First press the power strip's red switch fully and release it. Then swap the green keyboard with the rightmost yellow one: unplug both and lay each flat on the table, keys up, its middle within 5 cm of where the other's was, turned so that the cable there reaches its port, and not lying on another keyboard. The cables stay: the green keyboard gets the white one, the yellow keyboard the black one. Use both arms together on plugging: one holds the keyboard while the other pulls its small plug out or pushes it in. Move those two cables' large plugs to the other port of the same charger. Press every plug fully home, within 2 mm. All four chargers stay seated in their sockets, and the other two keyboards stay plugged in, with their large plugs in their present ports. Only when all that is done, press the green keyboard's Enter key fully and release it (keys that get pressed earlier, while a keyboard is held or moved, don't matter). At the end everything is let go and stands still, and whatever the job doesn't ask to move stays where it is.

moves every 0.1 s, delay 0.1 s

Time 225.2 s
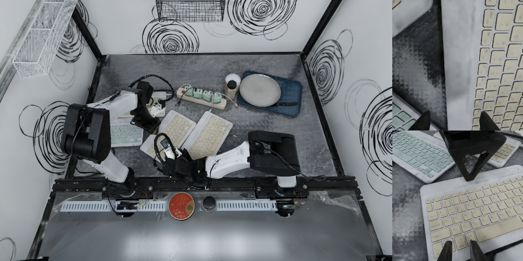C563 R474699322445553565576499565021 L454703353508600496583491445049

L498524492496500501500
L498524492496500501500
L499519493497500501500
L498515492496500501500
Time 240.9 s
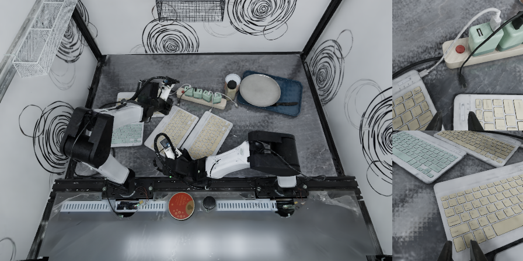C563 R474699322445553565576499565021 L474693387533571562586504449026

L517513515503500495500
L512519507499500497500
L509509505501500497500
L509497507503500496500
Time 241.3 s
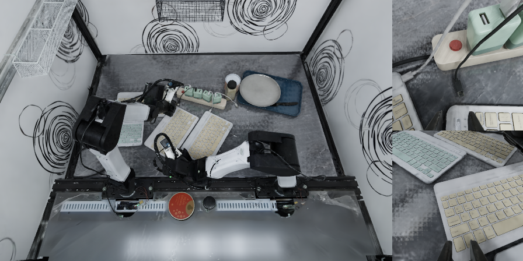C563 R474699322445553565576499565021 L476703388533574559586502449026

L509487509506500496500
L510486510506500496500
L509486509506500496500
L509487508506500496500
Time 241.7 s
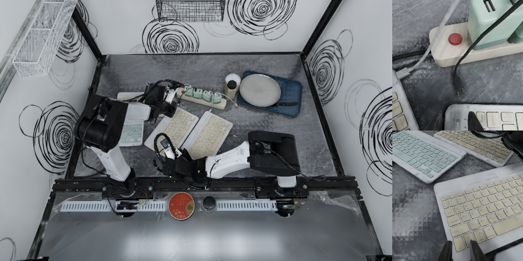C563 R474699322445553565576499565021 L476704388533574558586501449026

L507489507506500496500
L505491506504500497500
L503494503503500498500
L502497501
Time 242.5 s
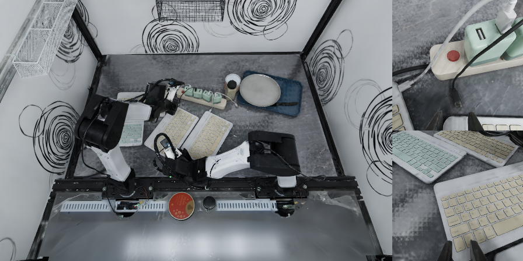C563 R474699322445553565576499565021 L478701391536570562586501449026

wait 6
R491498504499498500500 L502501503501493500495
R483496509499496500500 L504502508502487499495
R470496516498493499500 L500506512502478501495
R465501523498490497500 L493511517503471504500
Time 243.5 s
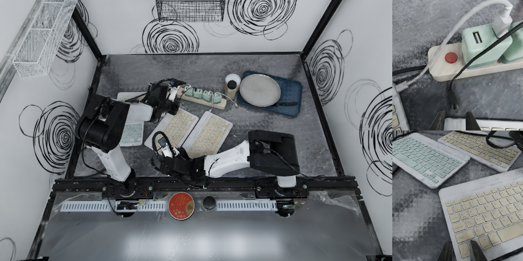C563 R470696323443551564575502566021 L480700391534569564588500453021

R464508525498489494500 L493516517501473503500
R466513522498488493500 L497515517500477500500
R468514517498489495500 L500511516501485498500
R470515515499490497500 L501509515501490498500
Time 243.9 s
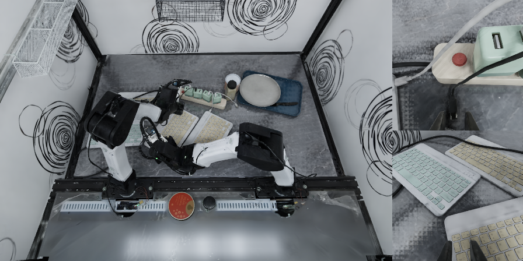C563 R458695333439552560571502571021 L481705393520570568596501471020

R473515514499492499500 L500512512501494499500
R474514514500494501500 L499515509500496500500
R481519511500496500500 L499512507500496501500
R486522508 L498508507500497501500
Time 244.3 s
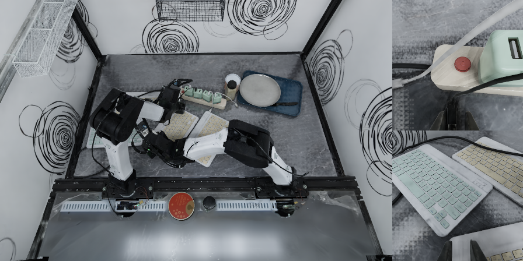C563 R450698338436553556567502574021 L482707395518570569597500475020

R495527504499498498500 L498504507501497501500
R500530501498498496500 L499503507501497501500
R503526500498498496500 L499504506
R503523500499499496500 L498505506500497501500
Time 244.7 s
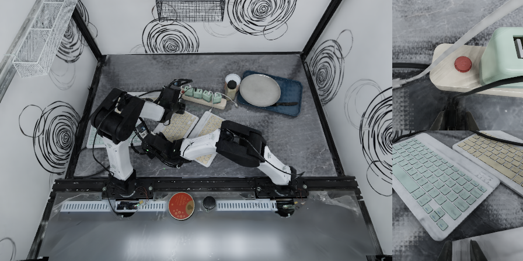C563 R449705339437555555566501575021 L482708395518570569597499476020

R505523499498499495500 L498505504
R508526498498499494500 L498503501
R507522498498499494500 L498501501
R506519499498499495500
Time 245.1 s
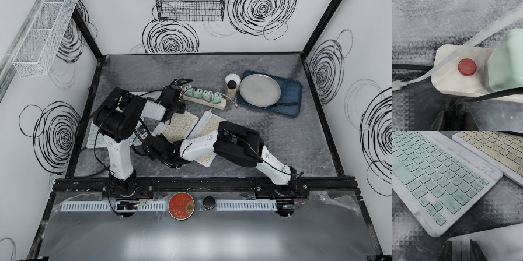C563 R449709339438557554566500575021 L481709396516570569598500478020

R506517499498499496500
R505516499498499496500
R505515499499499496500
R505515499499499496500
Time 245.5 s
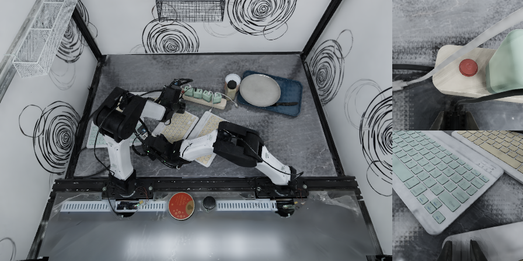C563 R450709339439558554566500575021 L481709397515570569598500478020

R505514499499499497500
R505514499499499497500
R505513499499499497500
R506513499499499496500
R506513499499500496500
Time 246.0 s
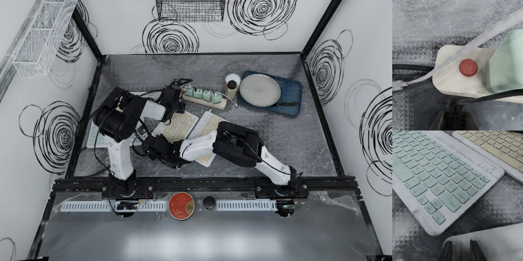C563 R449710339438557554565500576021 L481709397515570569598500478020

R506513499499500496500
R506512499499500496500
R506512499499500496500
R506512499498500496500
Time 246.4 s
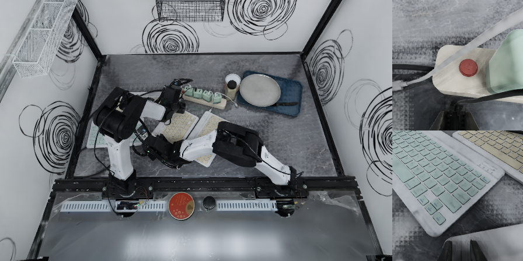C563 R449710339438557554565500576021 L481709397515570569598500478020

R506512499498500496500
R506511499499500496500
R506511499499500496500
R506511499498500496500
R506511499498500496500
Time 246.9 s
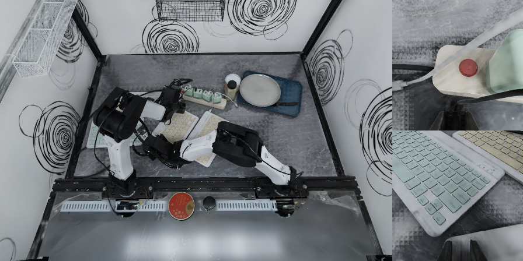C563 R449710339438557554565500576021 L481709397515570569598500478020

R506512499498500496500
R506512499498500496500 L501500500500500500480
R506511499499500496500 L501500500500500500480
R506511499498500496500 L500500500500500500492
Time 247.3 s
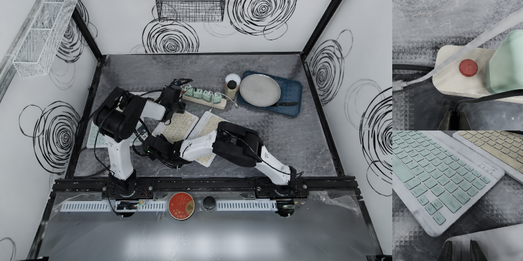C563 R449710339438557554565500576021 L481709397515570569598500478008

R506511499498500496500 L500500500500500500492
R506511499498500495500 L500500500500500500492
R506512499498500495500
R506511499498500496500
R506511499499500496500
R506511499499500496500
R506511499498500495500 L501495500502508500492
R506511499498500495500 L502489500503515499492
R506511499498500495500 L502495495502522500492
R505510499499500496500 L499501490500524501492
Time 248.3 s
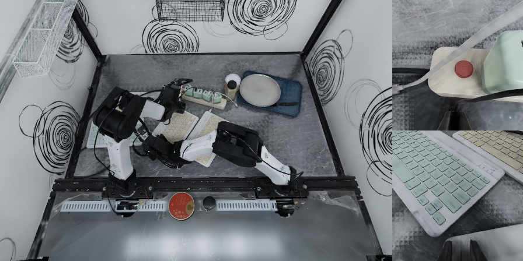C563 R449710339437556554565500576021 L482709397520570568596500472008

R505510499499500496500 L500500489501519501492
R505511499498500496500 L501500489500513501492
R506511499498500495500 L501500489499508501492
R506511499498500495500 L500500489499506501492
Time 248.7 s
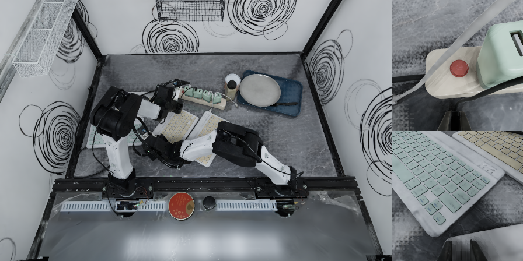C563 R449710339437556554565500576021 L481709397529569566591501459008

R506511499498500496500 L500500489498505500492
R505510499499500496500 L500500489498504500492
R505511499499500496500 L500500491498503500492
R506511499498500495500 L499500494
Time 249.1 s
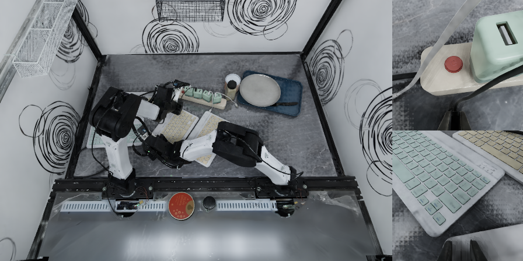C563 R449710339437556554565500576021 L482709396532569565590501455008

R506511499498500495500 L499500497
R506511499498500495500
R505511499499500496500
R505511499499500496500 L498500501
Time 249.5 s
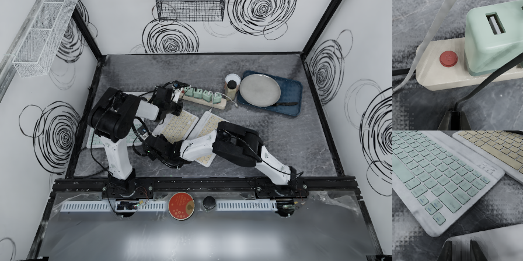C563 R449710339437556554565500576021 L482709394533570563589500454008

R506511499498500496500 L498500501
R506511499498500495500
R506511499498500495500 L498500501
R506511499498500496500
R505510499499500496500
R506511499499500496500
R506511499498500495500
R506512499498500495500
R509517499498500493500 L499500500
R512522498497500492500 L499500498
R515527498497500490500 L498501497
R518532498496500488500 L498502496
R518532498496500488500 L498503496499500501492
R518531498496500488500 L498505495498500501492
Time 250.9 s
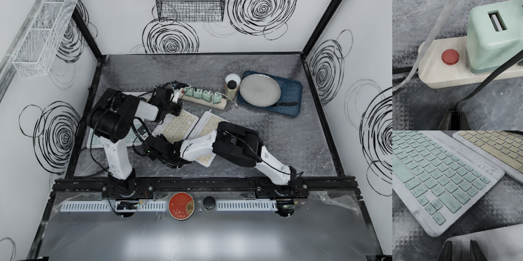C563 R449710339437556554565500576021 L481709394533570564589500454008

R515526498497500490500 L498505494497500501492
R512521499498500492500 L498506494497500501492
R509516500498500494500 L498506494497500501492
R507511501499500495500 L498506494497500501492
R507511500499500495500 L498506494497500501492
R507511500499500495500 L498506494497500501492
R507511500499501495500 L499506494497500501492
R507511500499501495500 L499506494497500501492
R507511501499501495500 L499506495497500501492
R507512500499500495500 L499506495497500501492
R507511500499500495500 L499506495497500501492
R507511500499500495500 L499505495
R507512500499501495500 L499505495
R507512501499501495500 L499504496
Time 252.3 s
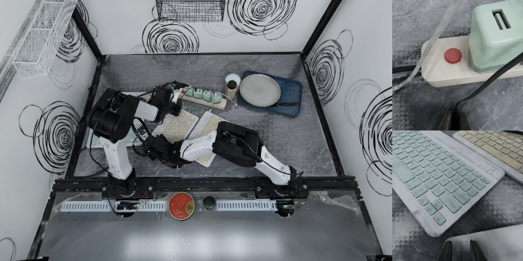C563 R449710339437556554565500576021 L481709394532570564589500455008

R507511501499501495500 L499504497
R507511500499500495500 L499504497
R507511500499500495500 L499504497
R507511500499500495500 L499504497
R507511500499501495500 L499504497
R507511501499501495500 L499504497
R507511501499501495500 L500504497
R507511500499500495500 L499504497
R507511500499500495500 L499504497
R507511500499500495500 L499504497
R514522500498501491500 L497505497
R522533500497501487500 L495506496499502501492
R529544499496501483500 L494507496498502501492
R536554498495502479500 L494508495
R536554498495502479500 L494509494497500501492
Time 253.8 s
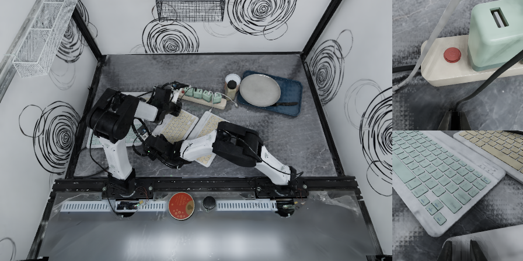C563 R449710339437556553565500576021 L481709394533570564589501454008

R536553498495502478500 L494510492496500501492
R536553498495502479500 L496511491496500502492
R536553498495502479500 L497511490495500502492
R536553498495502479500 L495512490495500502492
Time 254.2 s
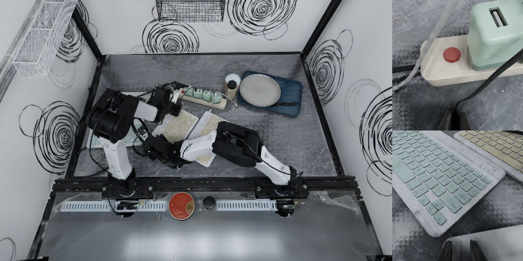C563 R449710339437556553565501576021 L481709394533569564589501454008

R536553498495502479500 L494513489495500502492
R536553498495502479500 L492513490495499502492
R536553498495502479500 L491514490494499502492
R536553498495502479500 L492514489494500502492
R536553498495502478500 L493514489494500502492
R536553498495502479500 L493514489494500502492
R536553498495502479500 L493514488494500503492
R528542499496501483500 L495510492496500502492
R521531499497501487500 L497506496498500501492
R514521500498501491500 L497506496
R507510500499501495500 L497506495
R507511500499501495500 L497506495
R507511500499501495500 L497506495
R508511501499501495500 L497506496
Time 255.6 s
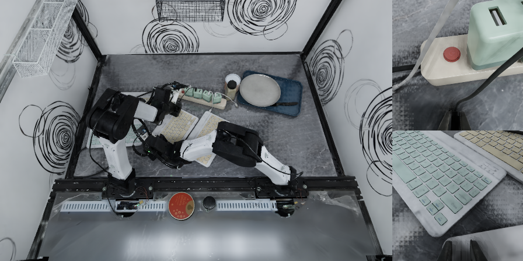C563 R449710339437556553565501576021 L481709393533569564589501454008

R508511501499501495500 L497506496
R508511501499501495500 L497506496
R508511501499501495500 L497506496
R508511501499501495500 L497506496
R508511501499501495500 L497506496
R508511501499501495500 L497506496
R508511501499501495500 L497506496
R508511501499501495500 L497506496
R508511501499501495500 L497506497
R508511501499501495500 L497506497
R517524500498501490500 L496506496
R526538499496502484500 L494507496497501501492
R534550498495502479500 L494507495497501501492
R543563497494502475500 L495508494496501501492
R543562497494502475500 L496508493496500501492
R542561497494502475500 L496509491496500502492
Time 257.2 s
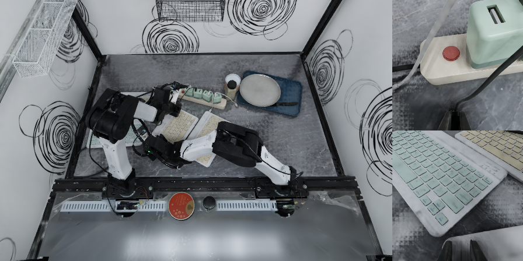C563 R449710339436556553564501577021 L481709393534569564588500453008

R541560497494502475500 L495509492495500502492
R542560497494502475500 L493509492495500502492
R542561497494502475500 L493509493495500502492
R542561497494502475500 L492509493495500502492
R542561497494502475500 L493508493495500502492
R542561497494502475500 L494508492495500502492
R542561497494502475500 L495508491495499502492
R543561497494502475500 L496508491495499502492
R543561497494502475500 L495507492495499502492
R542561497494502475500 L493507492495500502492
R542560497494502475500 L493507493495500502492
R542561497494502475500 L492507493495500502492
R543561497494502475500 L493507493495499502492
